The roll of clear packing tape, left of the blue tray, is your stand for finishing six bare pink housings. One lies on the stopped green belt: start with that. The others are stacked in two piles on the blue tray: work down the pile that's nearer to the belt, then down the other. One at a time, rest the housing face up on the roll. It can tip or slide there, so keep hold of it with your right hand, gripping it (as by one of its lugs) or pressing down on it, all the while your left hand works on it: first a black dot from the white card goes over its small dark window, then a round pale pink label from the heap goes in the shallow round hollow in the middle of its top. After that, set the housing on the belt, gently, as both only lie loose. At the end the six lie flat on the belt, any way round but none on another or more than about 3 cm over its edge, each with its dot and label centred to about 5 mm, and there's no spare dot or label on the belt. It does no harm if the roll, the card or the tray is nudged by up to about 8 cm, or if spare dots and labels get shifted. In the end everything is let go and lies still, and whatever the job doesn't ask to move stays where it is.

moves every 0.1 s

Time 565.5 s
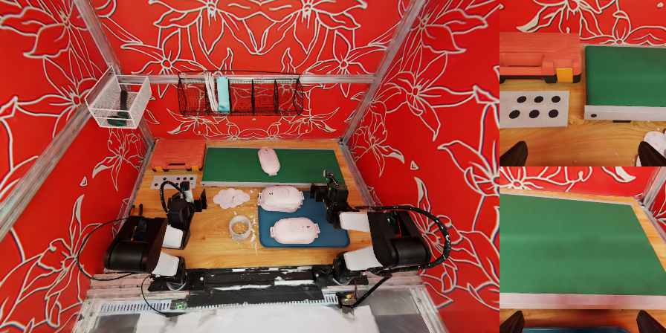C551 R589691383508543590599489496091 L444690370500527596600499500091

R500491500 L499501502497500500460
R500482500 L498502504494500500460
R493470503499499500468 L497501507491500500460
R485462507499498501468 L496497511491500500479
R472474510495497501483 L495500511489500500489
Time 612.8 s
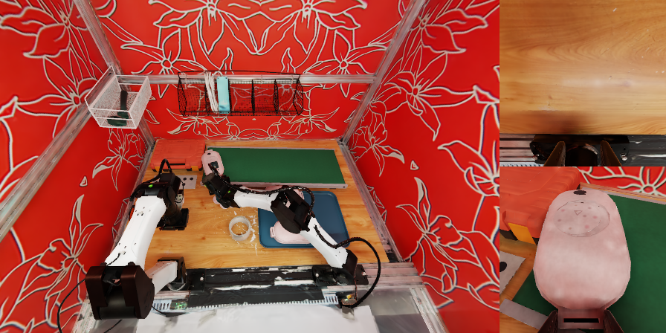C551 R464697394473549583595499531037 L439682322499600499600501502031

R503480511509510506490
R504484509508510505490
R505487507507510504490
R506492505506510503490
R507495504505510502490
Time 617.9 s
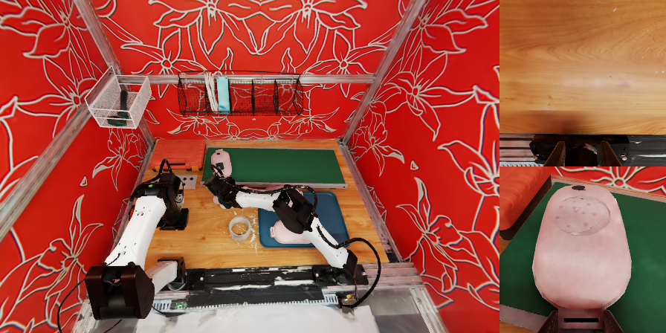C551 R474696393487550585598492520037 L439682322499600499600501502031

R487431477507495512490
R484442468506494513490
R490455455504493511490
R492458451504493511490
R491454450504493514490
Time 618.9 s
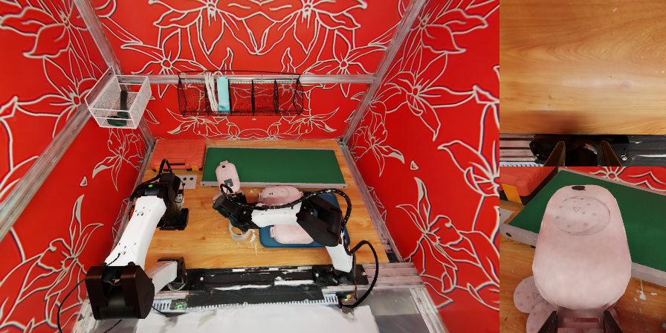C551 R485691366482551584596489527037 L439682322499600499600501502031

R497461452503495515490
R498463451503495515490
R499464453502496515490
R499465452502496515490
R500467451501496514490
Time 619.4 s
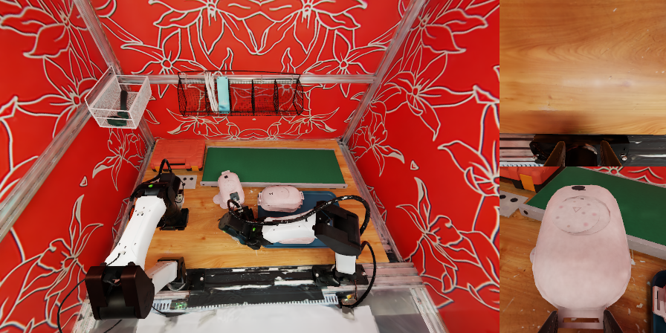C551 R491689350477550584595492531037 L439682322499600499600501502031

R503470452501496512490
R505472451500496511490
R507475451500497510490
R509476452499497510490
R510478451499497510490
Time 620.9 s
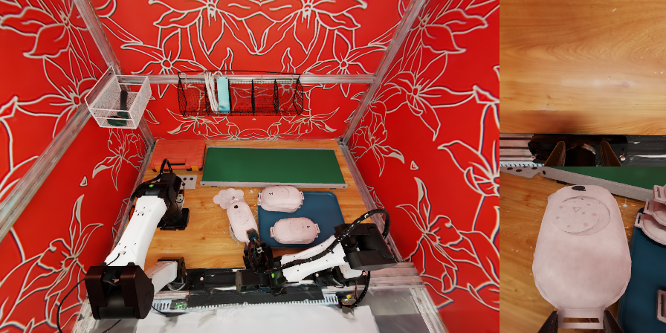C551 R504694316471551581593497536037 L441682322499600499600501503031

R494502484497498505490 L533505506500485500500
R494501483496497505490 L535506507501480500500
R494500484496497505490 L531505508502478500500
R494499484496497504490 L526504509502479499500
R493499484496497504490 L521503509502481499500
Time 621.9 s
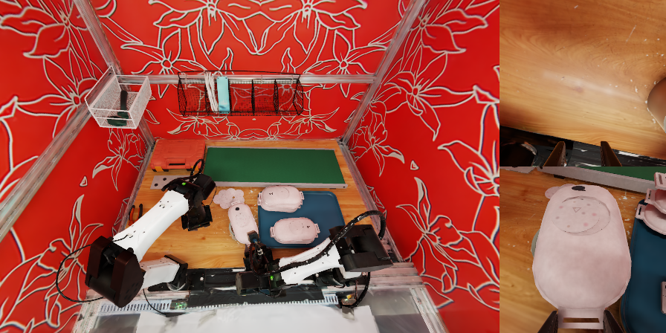C551 R505696315471551581594498534037 L460685325499600498595502530031

R493500484496496502490 L511501505501493499500
R493500484495496502490 L511501505501494499500
R493500484495495502490 L508501504501495499500
R493500483495495502490 L505501503501496499500
R493500483495495502490 L503500503
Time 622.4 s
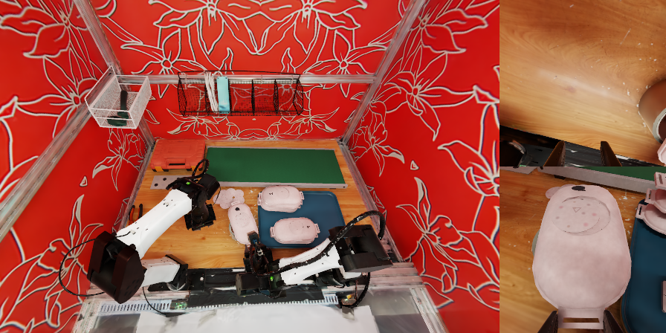C551 R505696315471551581594499535037 L462685326499600498593501536031

R494500485495496502490 L503500502
R495500489495497501490 L503500502
R496500492496498501490 L503500502
R496500493496498501490 L502500502
R497500494497498501490
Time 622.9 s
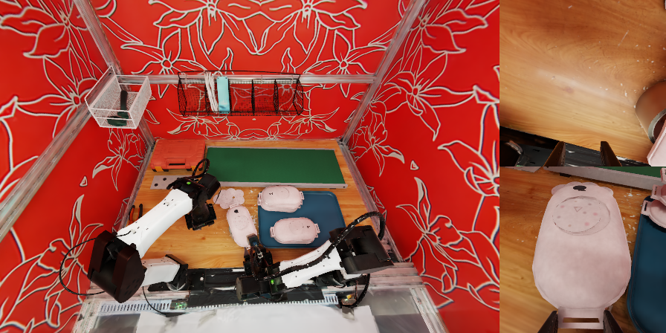C551 R504697312469552580593500536037 L463685326500600499593501537031

R497499496497498500490
R498500498
R498500499
hold
hold
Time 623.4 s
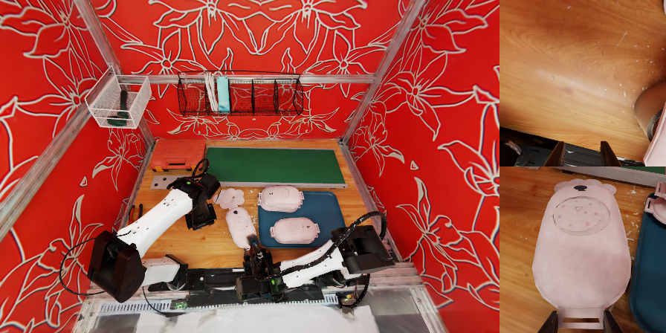C551 R504696311468553578593501537037 L463685327500600499593501537031

hold
R499501500 L508500508497500499500
R499502500 L517499517494500498500
R499502500 L526499525492501497500
R499502500 L531500526491501496500
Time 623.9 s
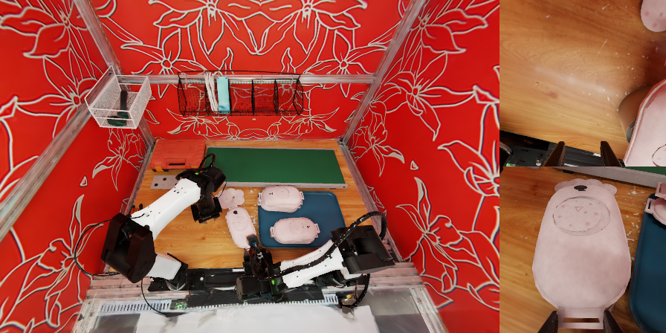C551 R504696311468553578593501538037 L469685334501600494593501536031

L527500519491500496500
L529500516491500497500
L528499512491500497500
L528499509491500498500
L519500503492499499500
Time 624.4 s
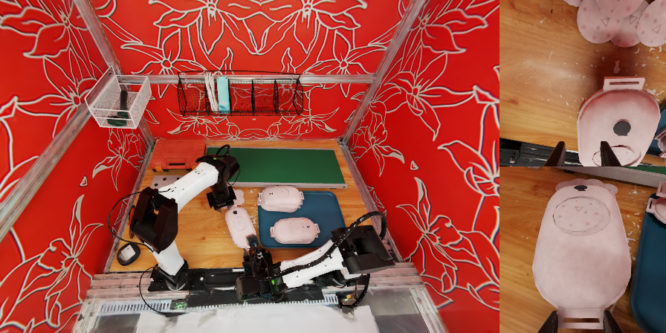C551 R503696311467554578593501538037 L482685344506599487594499535031

L514501498493499500500
L512502495493499501500
L512503495494499501500
L511503495495499501500
L508503495495499501500
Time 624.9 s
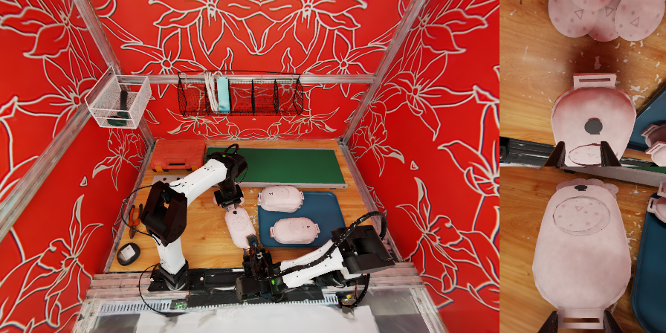C551 R503696311467554578592502538037 L488685345507598484594499535031

L506502496496499501500
L506502496496499501500
L505503495496499502500
L506503495496499502500
L503503495496499502500
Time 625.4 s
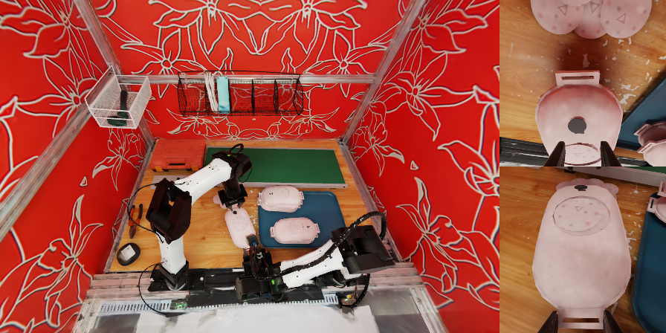C551 R503696311467554578592502538036 L492686346508598483594499535031

L499502495496499502500
L497502494496499501500
L496502494496499501500
L496502494496499502500
L496502494497499502500
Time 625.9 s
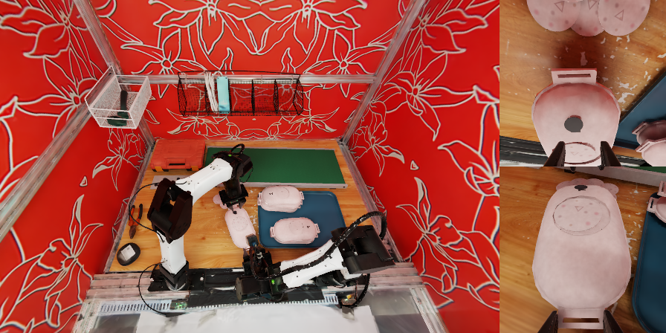C551 R503696311467554578592502538036 L492686345508598482593499536031

L496502495497500502500
L497502497
L498501497
L499501498
hold
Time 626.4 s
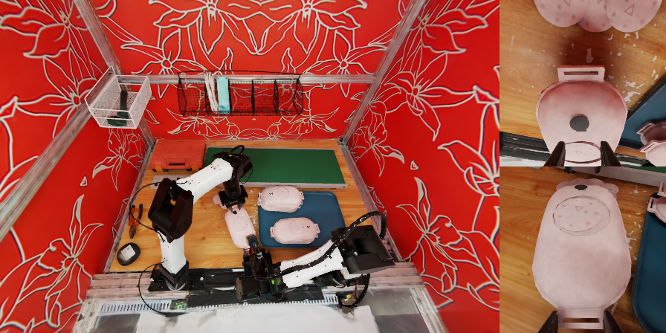C551 R503696311467554578592502538036 L492686344506598480593501536031

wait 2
L499504500500500499500
L498508500501500498500
L498508500
L498508502
L499506505503500497500
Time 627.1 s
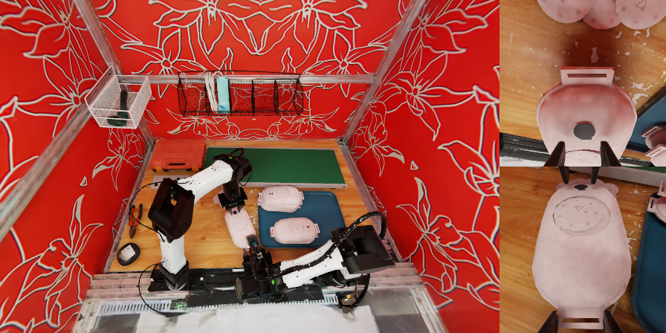C551 R503696311467554578592502538036 L491689343506597478593502536031

L499505505503500497500
L499505504503500498500
L500504505503501498500
L500504505503501498500
L500505504503501498500
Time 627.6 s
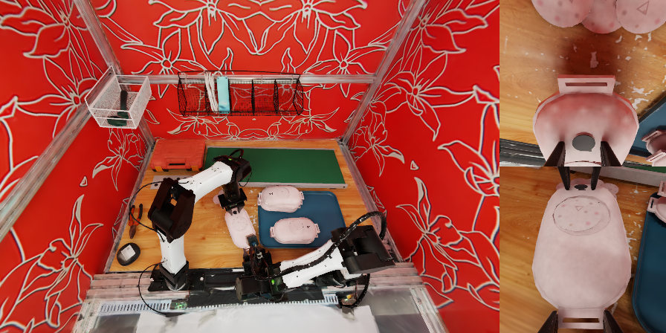C551 R503696311467554578592502538036 L491691343507597479593501536031

L499504504
L499504503
L499504503
L499503503
L499504503
L499503503
L499503503
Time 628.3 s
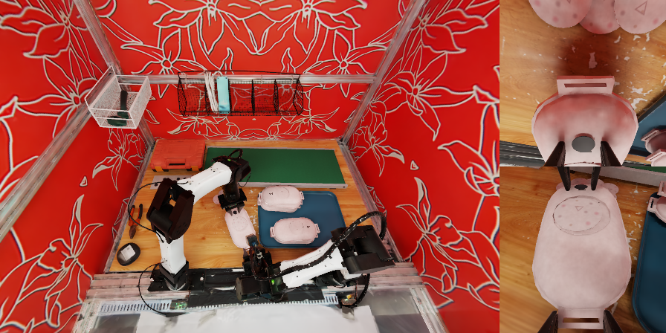C551 R503696311467554578593502538036 L491691343509597479593500536031

L500503503
L500503502501500500481
L499502501500500500481
L499502501500500500490
L502502502
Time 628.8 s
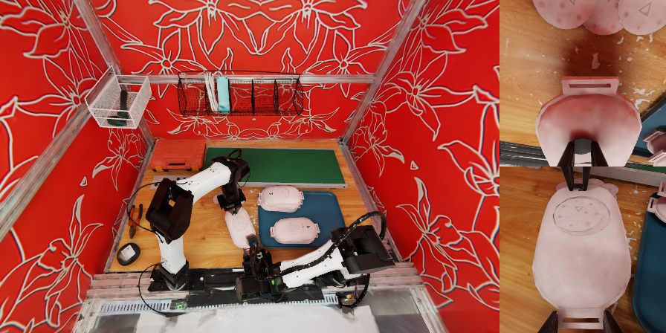C551 R503696311467553578593502538036 L490691343508598479593500536016

L501502502
L501502502
L501502502500500500507
L501502502
L501502502
L501502502
L501502502
L501502502
L501502502
L501502502
L501502502
L501502502
L501502502
L501502502
L501502502
L501498502
L501493502
L503488500500500501500
L505483498499500502500
L505485498
L503486496
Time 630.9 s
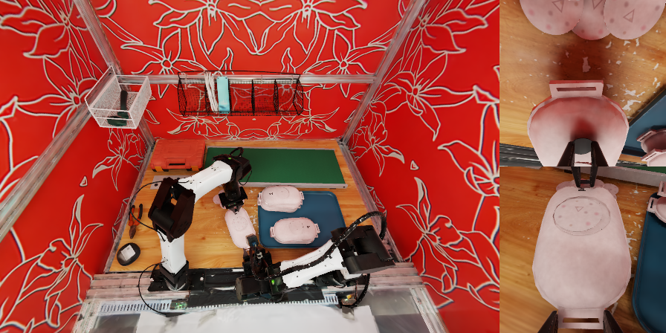C551 R503696311467553578593502538036 L492690345509598480593499535016

L499489492
L498490492
L498491493
L498491492499499502500
L498492492
L498492492499499502500
L497492492498498502500
L497493492498498502500
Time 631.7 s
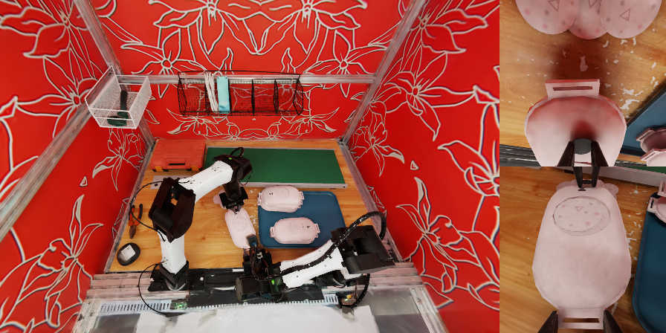C551 R503696311467553578593502538036 L492690345509598481594498535016

L497493492498498503500
L497493492498499502500
L497493494
L497494497
L498494500
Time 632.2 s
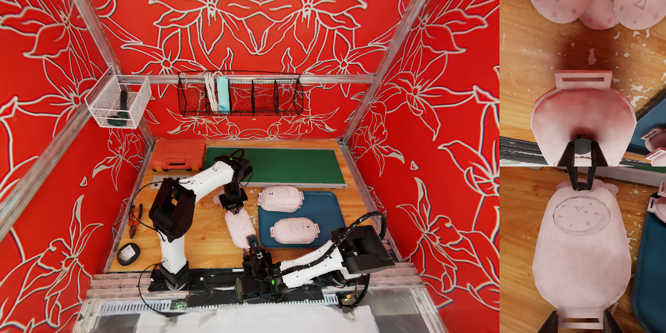C551 R503696311467553578593502538036 L492690343507597478593502536016

L500494501
L501495502
L501495503
L501496503
L501498503
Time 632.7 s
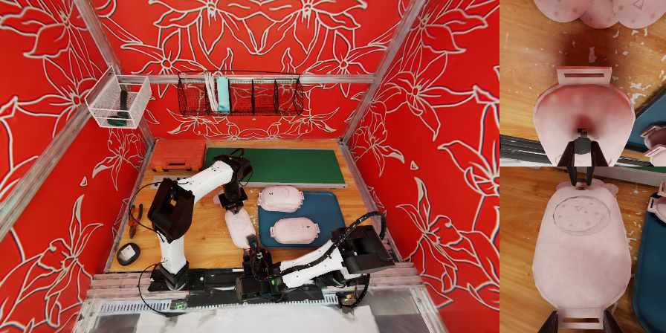C551 R503696311467553578593502538036 L492689343507597479593501536016

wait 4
L501501500
L501502500
L501503501
L501503501
L501503501
L501503500
L501503501500500500514
L501503501500500500512
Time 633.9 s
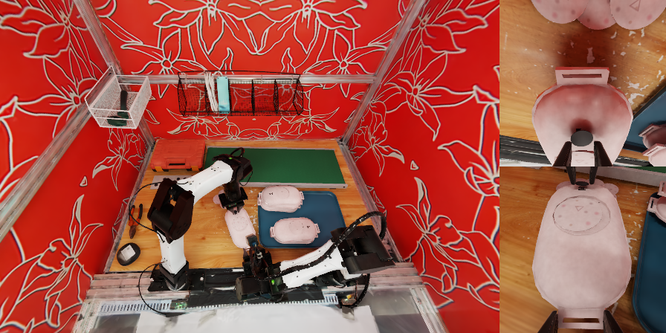C551 R503696311467553578593502538036 L492689343507598479593501536024

L501503500500500500506
L500503500
L500503499
L499503499
L499493497500500501534
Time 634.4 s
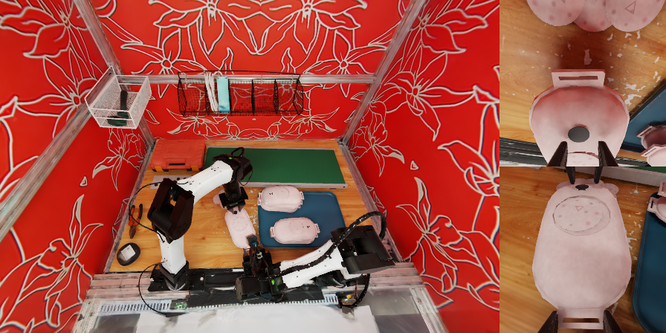C551 R503696311467553578593502538036 L492689344508598480593500536035

L500484495500500502534
L503484486505500503518
L505485480508499504500
L504489476509499504500
L501494484507497503500
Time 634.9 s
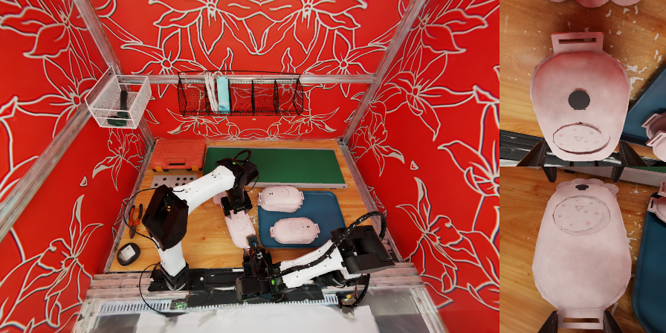C551 R503696311467553578593502538036 L494685337504599486594501533061

L500499491507496503500
L500501493507496503500
L500500492507497503500
L502498492506498501500
L502498494506498501500
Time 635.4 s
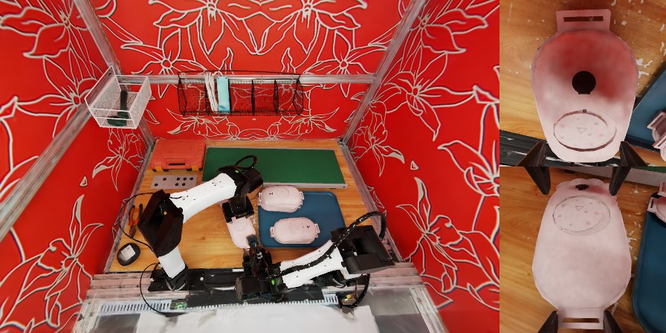C551 R503696311467553578593502538037 L495686333501600492594502534061

L501499494506497501500
L501499493506498502500
L500498494505498501500
L499497498504498500500
L498498500503498500500
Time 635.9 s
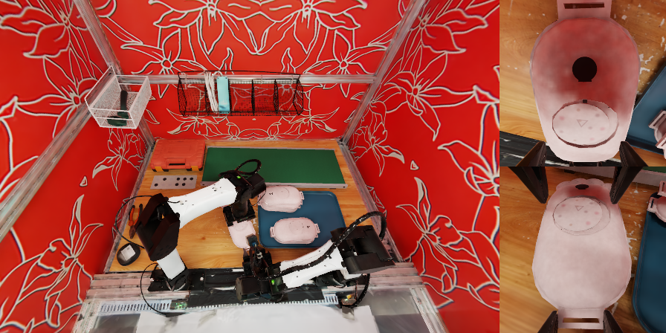C551 R503697311467553578593502538037 L496686331499600497594502535061

L498498501
L498498500
L498498500
L498499499
hold
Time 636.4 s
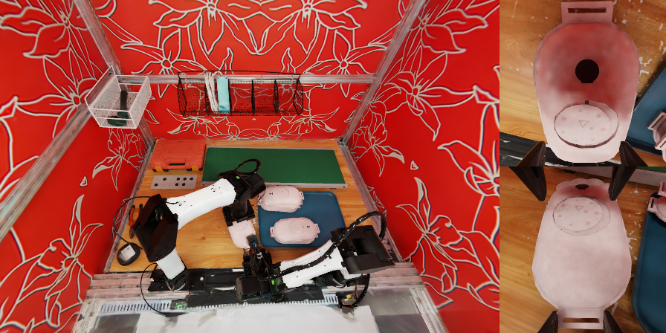C551 R503697311467553578593502538037 L496685331499600499593501536061

hold
hold
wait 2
L500504500
L500508501
L500507501
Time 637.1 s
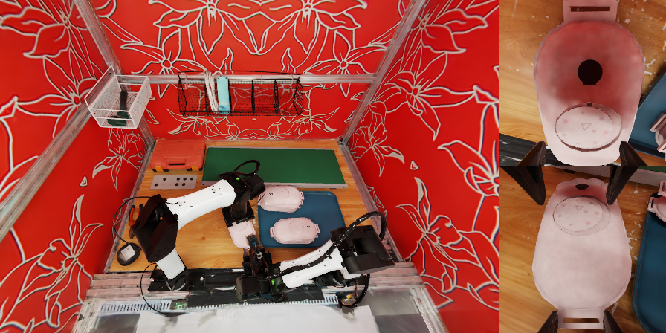C551 R503697311467553578593502538037 L495687331499600499593502536061

L501507501
L501508502
L501508501
L501508501
L501507502
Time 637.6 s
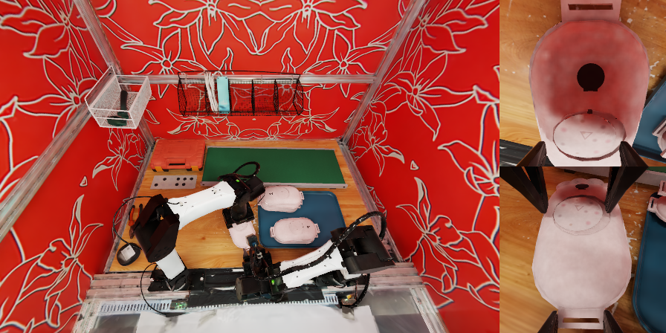C551 R503697311467553578593502538037 L495689331499600499593501536061

L501508501
L500508501
L500507501
L501505501
L501504502
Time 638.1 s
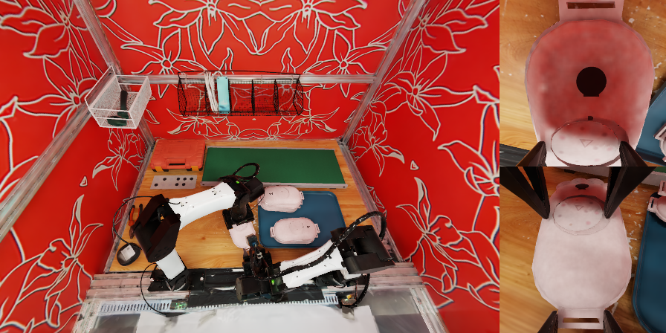C551 R503697311467554578593502538036 L495690331500600499593500536061

L500503501
L500503501
L500503501
L500503501
L500503501
L500503500499500501481
L500502500499500501481
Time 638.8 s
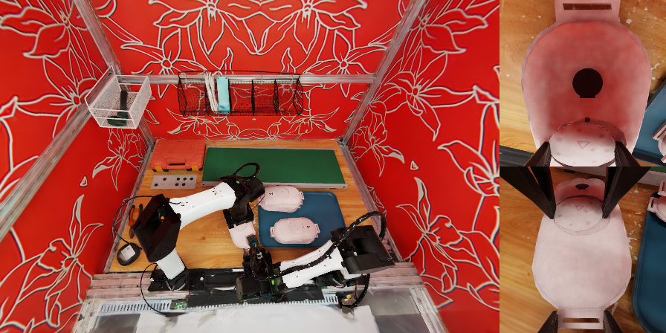C551 R503697311467554578593502538037 L496691331500600500593500536051

L499502499499500501490
L500502500499500500494
L501502500499500500494
L501502500499500500494
L501502500499500500504
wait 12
L501498500
L501494500
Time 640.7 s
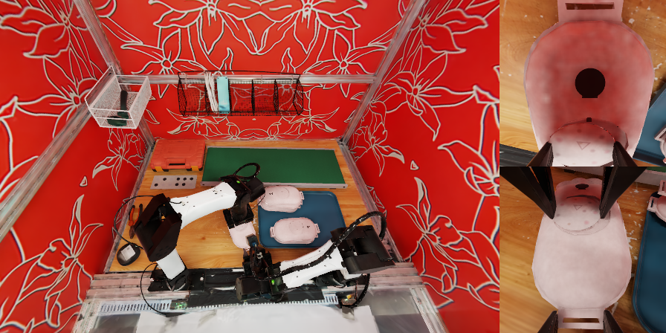C551 R503697311467554578593502538036 L495691331499600499593501536049

L503490500
L505485500
L505487500
L503489500
L500492498
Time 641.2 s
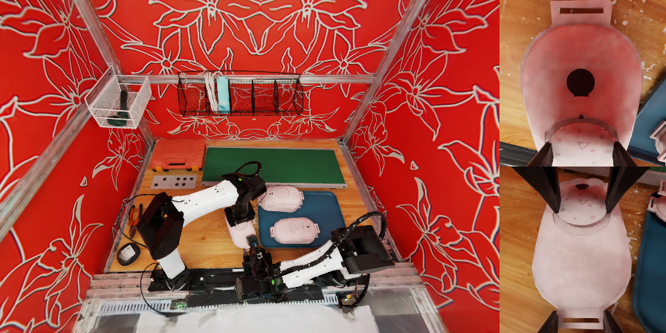C551 R503697311467554578593502538036 L497690332498600498593502536049

L500494497
L500494498
L500495498
L500495498
L500495498
L500495498
L500495498
L500496498
L500496498
L500496498
L500496498
L500496498
L500497499
L500498500
hold
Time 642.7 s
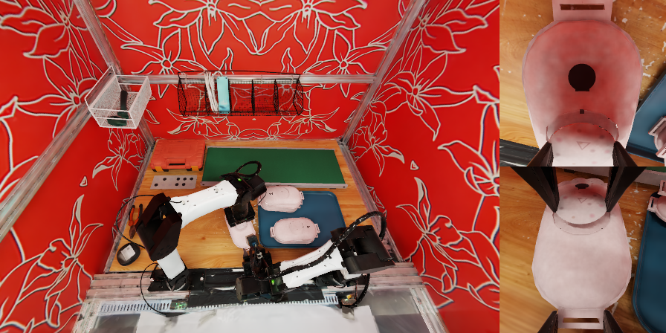C551 R503697311467554578593502538036 L497689332499600499593501536049

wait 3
L500502500
L500502500
L499503500
L499503500500500501514
L500502500500500500510
L500502500500500500505
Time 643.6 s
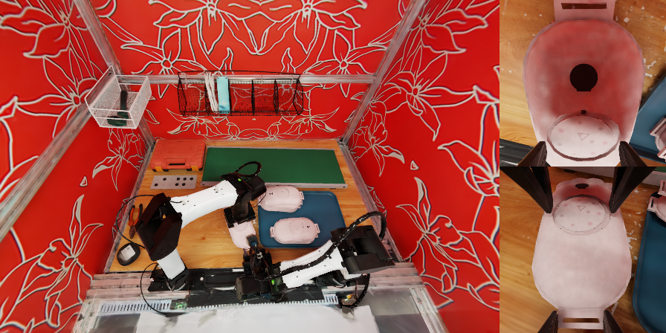C551 R503697311467554578593502538036 L496689331499600498593502536060

hold
hold
hold
hold
L499491501
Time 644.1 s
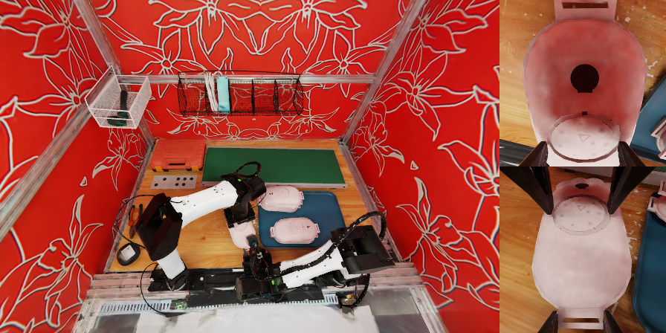C551 R503697311467554578593502538036 L496689331499600498593502536059

L497481500
L483480497
L470480494
L460485492
R499493501501500501490 L453494490499503502472
